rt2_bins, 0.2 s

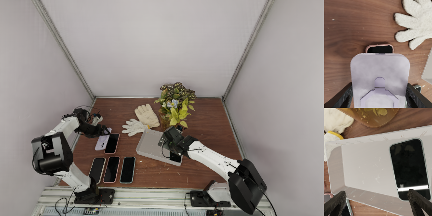R 254 -92 114, 43 27 -86, -27 -87 -41, 94. L 335 333 91, 21 -38 -90, -3 -92 39, 76. Camera -111 -77 880, 65 3 -76, 2 -100 -2

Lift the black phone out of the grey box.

0 132 123 125 111 131 125 0 128 139 119 144 126 130 159
